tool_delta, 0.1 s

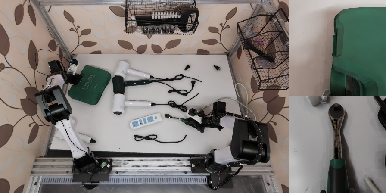R 236 923 325, -72 64 25, 36 5 93, 20. L -442 899 624, 21 77 61, 94 2 -35, 14. Camera 946, -1 88 47, 100 2 0

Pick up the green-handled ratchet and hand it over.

R554510466497507494480 L520505475515501513486
